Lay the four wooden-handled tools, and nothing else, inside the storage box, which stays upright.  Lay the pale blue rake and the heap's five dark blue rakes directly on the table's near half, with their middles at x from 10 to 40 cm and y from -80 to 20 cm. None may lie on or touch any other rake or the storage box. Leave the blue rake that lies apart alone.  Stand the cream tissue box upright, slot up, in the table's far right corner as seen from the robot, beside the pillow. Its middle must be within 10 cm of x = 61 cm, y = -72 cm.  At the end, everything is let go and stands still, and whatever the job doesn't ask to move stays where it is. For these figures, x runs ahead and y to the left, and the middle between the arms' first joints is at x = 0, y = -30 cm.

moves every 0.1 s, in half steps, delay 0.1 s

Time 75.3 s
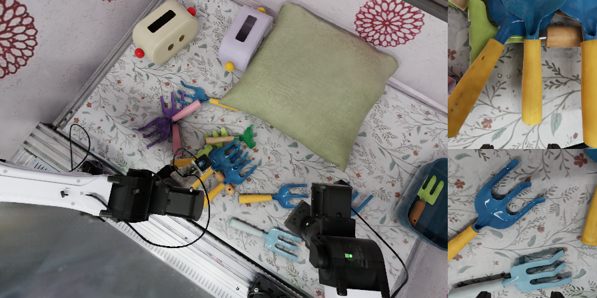C578 R546652239510599513579500439040 L474665261521595524562506422036

R472494490498524496500 L521482505501498486500
R499494494498520496500 L513486502500500491500
R515492499499514494500 L506492499
R516492500499510494500
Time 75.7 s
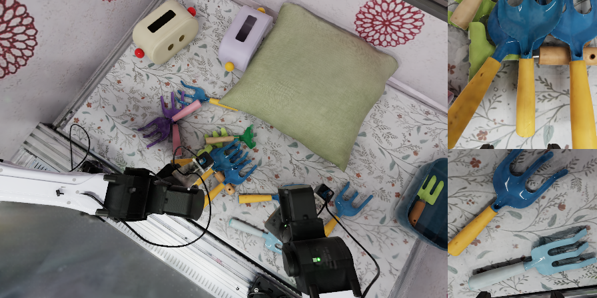C578 R537652237509599512575501433040 L477663262528593525563502423036

R516492500499506494500
R514492501499506494500
R513492502500504496500
R509494504
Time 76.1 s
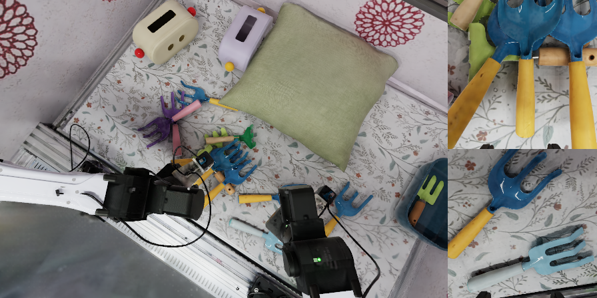C578 R538652237511599512573500432040 L477663262528593525563502423036

R505498502
hold
hold
L497502499
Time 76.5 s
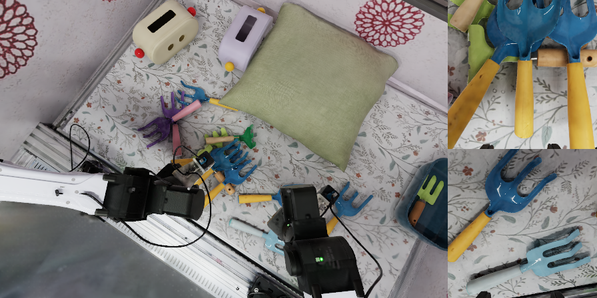C578 R539651237512599512572499431040 L478663262528593525563502423036

L497504499
L511516499498500496500
L527526499496502493500
L538554502496502493500
L540580510
L528594514
L525588516498502501500
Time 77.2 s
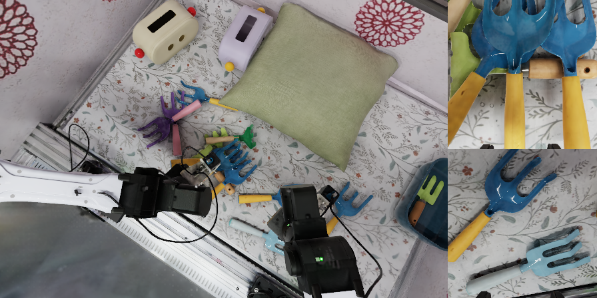C578 R539651237512599512572499431040 L482670263529593524563500422036

L521570514
L520558512499502498500
L515550510
L508548511
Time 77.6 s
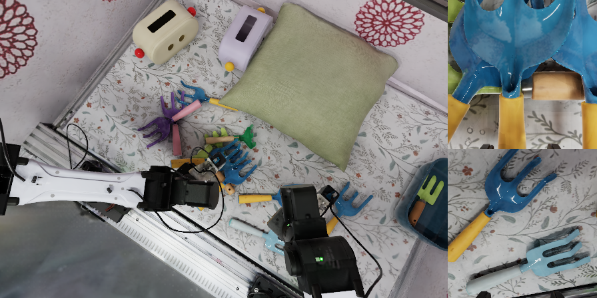C578 R539651237512599512572499431040 L485680265528593524563501422036

L501546511499500503500
L496542509
L492534507500500504464
L489528506500500504464
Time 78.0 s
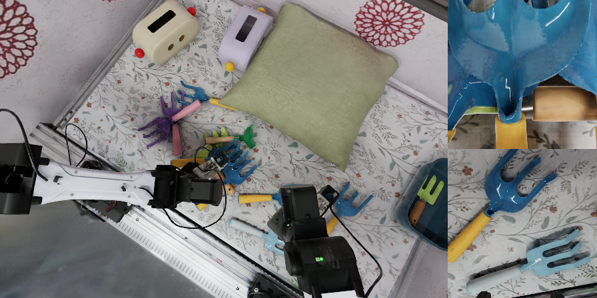C578 R539651237512599512572499431040 L486685266528593524563501422021

L489522504500500504480
L487522505500500504480
L487522505498500505480
L486522503
L473506505500500512490
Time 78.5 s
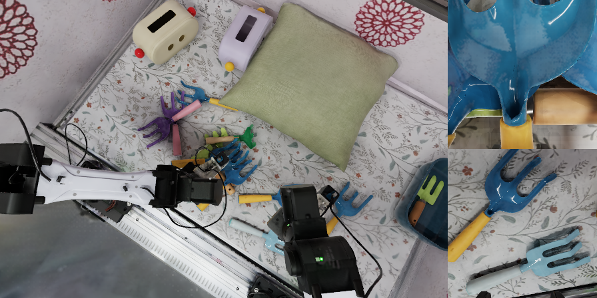C578 R539651237512599512572499431040 L487685266528593524563501422022

L462490505501500518490
L455458504500500521490
L455428504500500521490
L471388502500500512490
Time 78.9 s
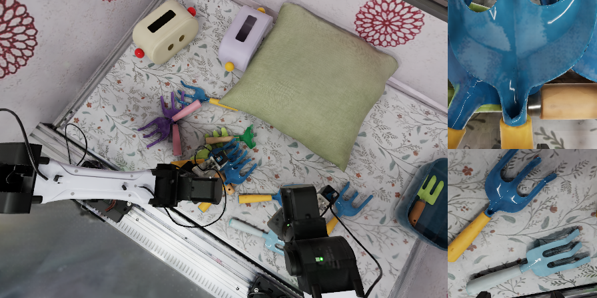C578 R539651237512599512572499431040 L484683267523594524563504422022

L491360500500500500490
L506370499501500493490
L509394500500500491490
L498440501
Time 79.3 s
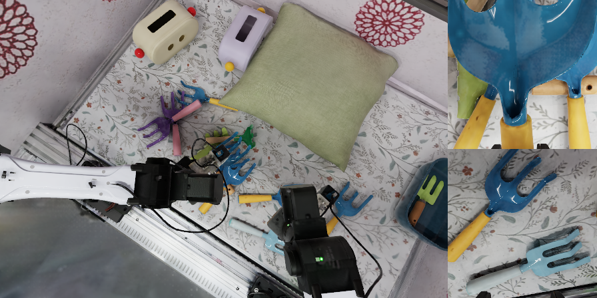C578 R539651237512599512572499431040 L486663266527593523563502422022

L490468503
L489480501
L494480501
L500480500
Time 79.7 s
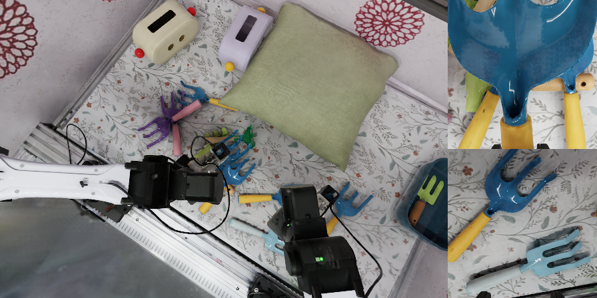C578 R539651237512599512572499431040 L485662267524594523562503422022

L503478501
L503478501
L504482500
L503490501
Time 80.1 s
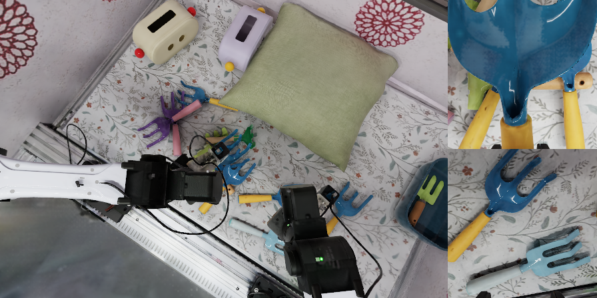C578 R539651237512599512572499431040 L485660266526594523562502422022

hold
hold
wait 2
R482500505501500497500 L492502518498498501490
R464498509 L483502536496496502490
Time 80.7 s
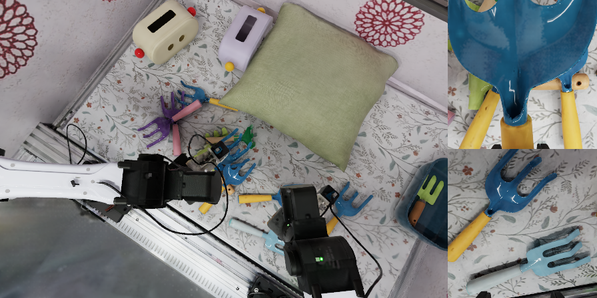C578 R539652237512599511572499431040 L485659267526594523563502422022

R423498517505498493500 L465504574493494504490
R394496526508500489500 L446506598491494505490
R368496529509504488496 L422512616491494509490
R360496531511508487500 L406516615491496512490
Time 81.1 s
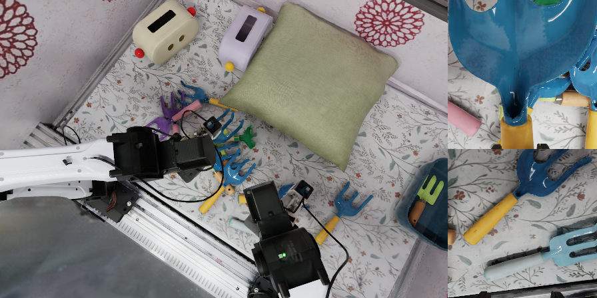C578 R524652240513598513577498437040 L481657281525594523570499428022

R356496533514512488495 L391518605489500513490
R354494534514514488500 L382518597489502513490
R381512536514514492500 L371518580488502511490
R408530537513514495500 L366518567488502511490
